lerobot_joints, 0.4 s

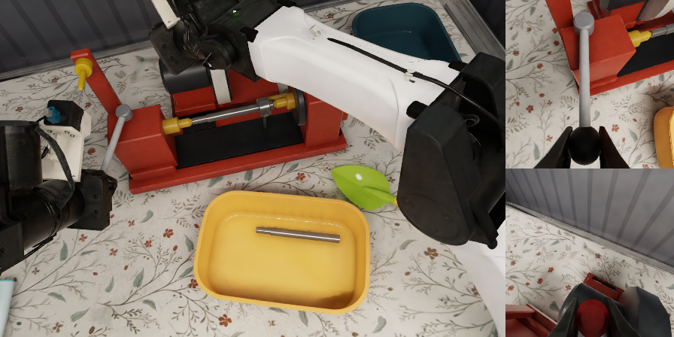R joints 32 135 124 -24 6 3, 561 37 184, 74 36 -57, 44 -90 1, 27. L joints -20 80 55 -26 0 -1, 353 178 144, 59 -21 -78, -32 -95 1, 28. Camera 61 -12 625, 48 -4 -88, -22 -97 -8
{"right_j1.pos": 32.4, "right_j2.pos": 134.6, "right_j3.pos": 124.2, "right_j4.pos": -24.1, "right_j5.pos": 6.1, "right_j6.pos": 2.8, "right_grip.pos": 29, "left_j1.pos": -19.7, "left_j2.pos": 79.6, "left_j3.pos": 55.0, "left_j4.pos": -26.1, "left_j5.pos": -0.4, "left_j6.pos": -1.2, "left_grip.pos": 30}

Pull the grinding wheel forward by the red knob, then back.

{"right_j1.pos": 32.4, "right_j2.pos": 135.2, "right_j3.pos": 124.4, "right_j4.pos": -22.8, "right_j5.pos": 6.2, "right_j6.pos": 3.1, "right_grip.pos": 26, "left_j1.pos": -19.7, "left_j2.pos": 79.6, "left_j3.pos": 55.0, "left_j4.pos": -26.1, "left_j5.pos": -0.4, "left_j6.pos": -1.2, "left_grip.pos": 23}
